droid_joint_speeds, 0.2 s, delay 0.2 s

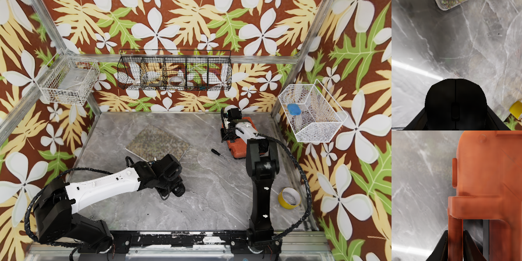R joints 5 127 98 -34 -4 -4, 525 -240 36, 43 9 -90, 18 -98 -1, 18. L joints -53 86 59 -38 0 -90, 210 28 98, 24 -33 -91, 54 -74 40, 57. Camera -118 -57 882, 63 -1 -78, 0 -100 1

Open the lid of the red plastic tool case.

[0.01, -0.01, -0.01, 0.01, -0.01, 0.01, 0.67, 0.00, 0.00, 0.00, 0.00, 0.00, 0.00, 0.68]
